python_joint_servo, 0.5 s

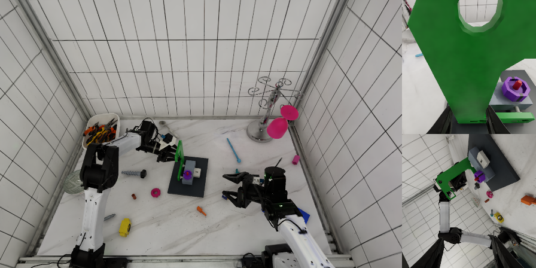R joints 5 51 24 -6 -51 95, 239 -154 178, 46 82 -34, -59 0 -81, 61. L joints -14 139 103 -39 69 74, 438 41 82, -13 -93 -34, -99 14 -1, 37. Camera -126 -65 893, 65 0 -76, 0 -100 -1
right.servo_j([0.084, 0.887, 0.421, -0.105, -0.883, 1.651])
right.gripper.move(0.061)
left.servo_j([-0.237, 2.418, 1.805, -0.688, 1.204, 1.288])
left.gripper.move(0.037)

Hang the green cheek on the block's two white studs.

right.gripper.move(0.062)
left.servo_j([-0.244, 2.423, 1.802, -0.671, 1.190, 1.270])
left.gripper.move(0.000)
